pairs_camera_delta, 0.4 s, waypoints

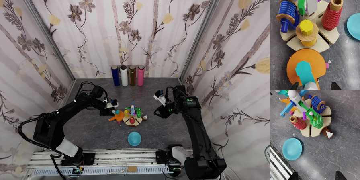R 142 132 710, -53 31 79, 71 -35 62, 46. L -158 159 832, 65 49 58, 2 76 -65, 40. Camera 877, 0 -64 -77

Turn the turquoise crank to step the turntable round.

R: position x=+0 y=+0 z=+0 rotation rx=+0.1 ry=+0.0 rz=+0.0 grip=+1 | L: position x=+1 y=-2 z=+9 rotation rx=+0.9 ry=-1.1 rz=+0.3 grip=+1
